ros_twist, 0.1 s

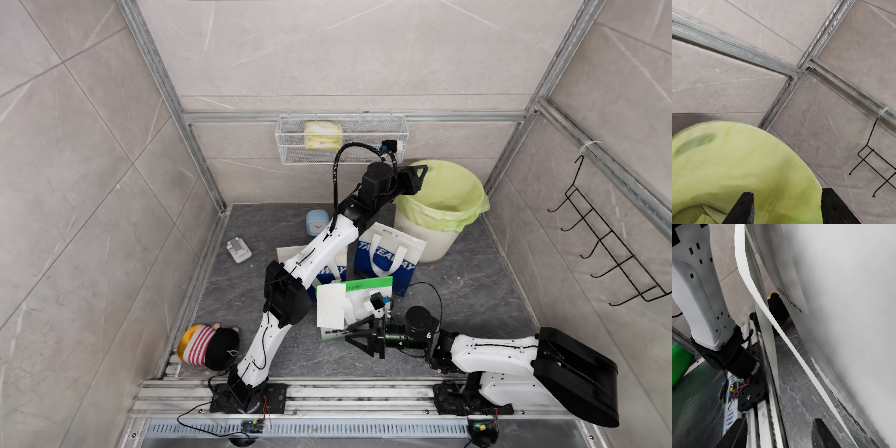R 127 26 152, 12 98 -19, 80 -20 -56, 39. L 486 -159 410, 66 -75 2, -63 -55 54, 41. Camera -122 62 887, 65 1 -76, 0 -100 -1

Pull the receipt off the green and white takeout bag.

right_twist: {linear: {x: -0.020, y: 0.056, z: 0.006}, angular: {x: 0.05, y: 0.04, z: 0.10}}
right_gripper: {position: 0.042}
left_twist: {linear: {x: 0.000, y: 0.000, z: 0.000}, angular: {x: 0.00, y: 0.00, z: 0.00}}
left_gripper: {position: 0.042}
